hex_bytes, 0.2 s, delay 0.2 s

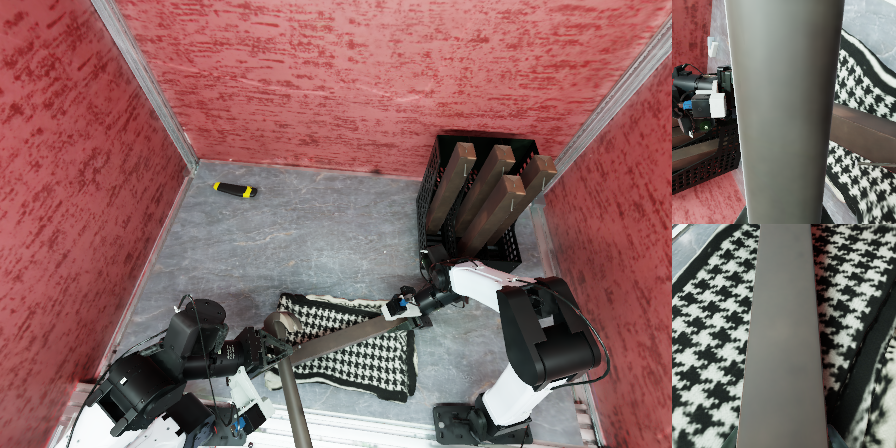R 123 805 210, -76 60 -26, -34 -1 94, 35. L -105 641 110, 76 62 17, -58 78 -25, 28. Camera 853, -1 85 52, 100 1 0

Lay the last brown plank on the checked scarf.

800800800800800800FFF8008008008067FC806FFF
